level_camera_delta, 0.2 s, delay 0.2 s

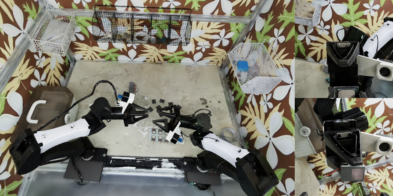R 55 653 303, -98 -17 10, 19 -95 25, 72. L 3 631 309, 100 -7 -3, -4 -26 -96, 22. Camera 926, 1 85 52, 100 -2 0

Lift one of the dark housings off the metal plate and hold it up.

R500500500500500500499 L519509498499499501487
